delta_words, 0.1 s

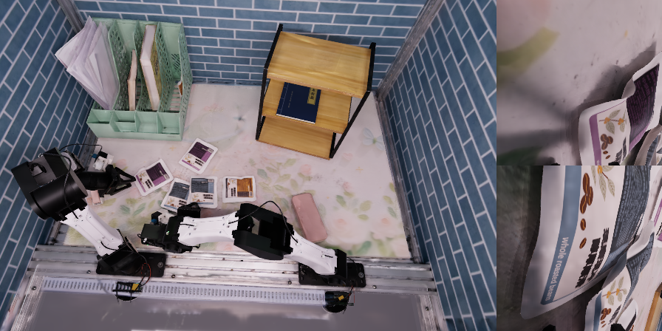R -153 936 349, 8 64 77, 7 -77 63, 32. L -383 936 448, 64 70 32, 63 -72 30, 27. Camera 959, 2 87 48, 100 -3 0

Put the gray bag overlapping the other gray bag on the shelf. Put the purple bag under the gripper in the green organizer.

R right 2 down 12 away 6 tipnear 1 cw 1 open 1 L right 2 down 7 away 6 tipnear 1 tipright 1 open 1
